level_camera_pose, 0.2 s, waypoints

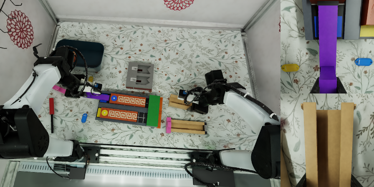R 260 760 216, -33 94 6, 23 2 97, 56. L -242 708 252, 20 98 -4, -13 -2 -99, 20. Camera 800, 2 94 34, 100 -2 0
R565690304467594506523502597056 L439677313520598496487498401020

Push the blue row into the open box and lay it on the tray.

R562683303466594507520500598039 L439677313520598498488500401004
